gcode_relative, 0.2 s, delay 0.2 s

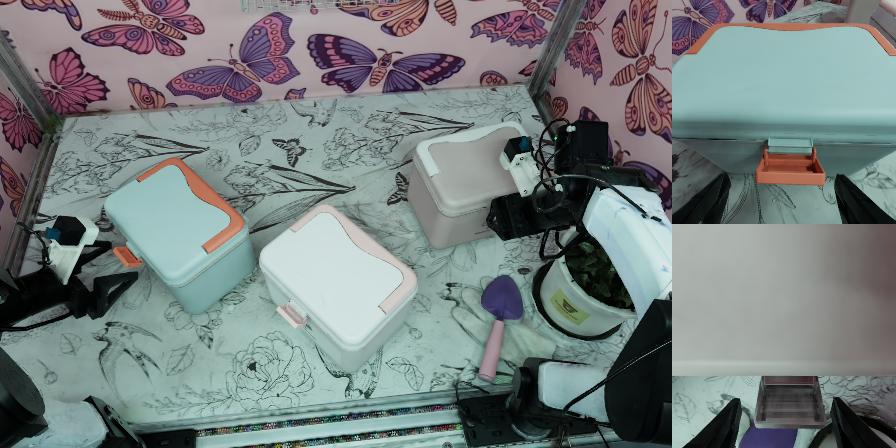R 289 -331 129, 47 11 -87, 18 -98 -3, 63. L 276 315 120, 58 -68 -44, -76 -65 -1, 75. Camera -128 5 782, 55 -6 -83, -10 -99 0

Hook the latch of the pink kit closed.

T1 G91 G1 X0.3 Y-0.3 Z0.8 A0.1 B-0.2 C0.0 S61.8
T2 G91 G1 X-0.4 Y-0.2 Z-0.7 A-0.2 B0.1 C0.2 S76.0
